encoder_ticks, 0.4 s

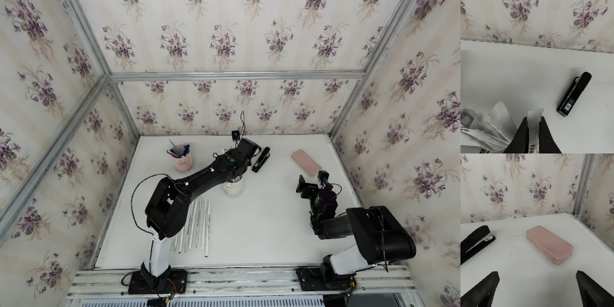R joints 3 89 12 66 11 4, 364 -314 118, 98 -13 -17, -14 -99 -4, 84. L joints -42 116 94 -22 -30 -33, 460 7 178, 80 -4 -59, 2 -99 10, 9. Camera -126 51 877, 65 -1 -76, -2 -100 0
2081,3063,2185,2801,2174,2093,84,1571,3363,3122,1796,1702,1672,9

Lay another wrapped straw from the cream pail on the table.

2081,3063,2185,2801,2174,2093,84,1574,3363,3122,1797,1708,1676,14
